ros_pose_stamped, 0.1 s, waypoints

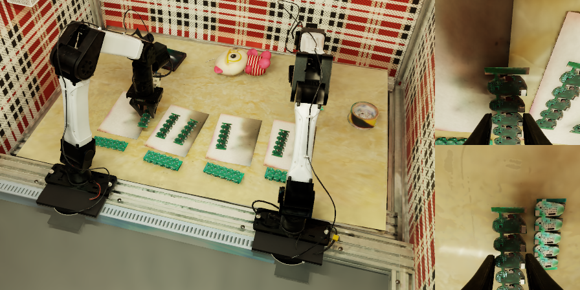R 519 -256 48, 19 1 -98, 17 -98 3, 33. L 289 210 41, -4 1 -100, 3 -100 -1, 33. Camera -705 -290 1068, 66 18 -73, 26 -97 0
right_pose: {position: {x: 0.5187, y: -0.2561, z: 0.0480}, orientation: {x: 0.991, y: 0.088, z: 0.096, w: 0.006}}
right_gripper: {position: 0.0330}
left_pose: {position: {x: 0.2890, y: 0.2101, z: 0.0413}, orientation: {x: -1.000, y: -0.014, z: 0.021, w: 0.006}}
left_gripper: {position: 0.0327}

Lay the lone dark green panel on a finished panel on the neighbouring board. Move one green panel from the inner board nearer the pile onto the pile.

right_pose: {position: {x: 0.5254, y: -0.2506, z: 0.0574}, orientation: {x: 0.989, y: 0.096, z: 0.116, w: -0.008}}
right_gripper: {position: 0.0227}
left_pose: {position: {x: 0.2957, y: 0.2008, z: 0.0480}, orientation: {x: -0.999, y: 0.053, z: 0.002, w: 0.003}}
left_gripper: {position: 0.0219}
